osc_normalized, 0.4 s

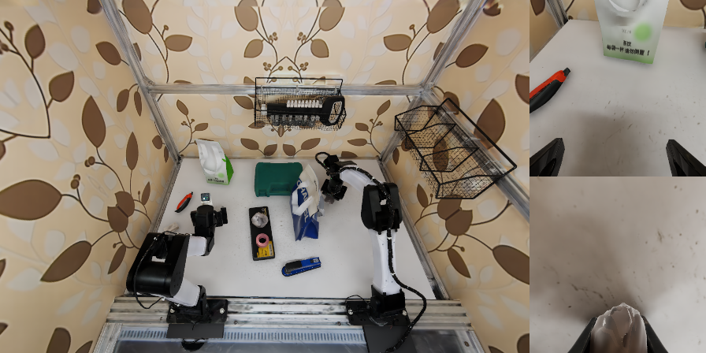R 478 -239 14, 13 -9 -99, -50 -87 2, 35. L 367 311 73, 85 14 -51, 16 -99 -2, 94. Camera -117 71 888, 64 1 -77, 1 -100 -1

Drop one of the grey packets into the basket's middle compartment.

[-0.037, -0.043, 0.384, -0.054, -0.065, -0.010, 1.00, 0.000, 0.000, 0.000, 0.000, 0.000, 0.000, -1.00]
